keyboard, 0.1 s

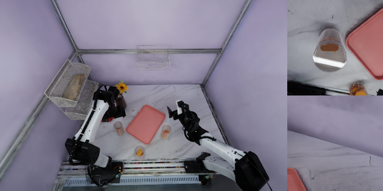R 214 682 462, -31 15 94, 93 -14 33, 94. L -181 684 366, 3 100 5, 96 -4 28, 93. Camera 899, 0 78 63, 100 0 0

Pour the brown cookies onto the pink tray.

-
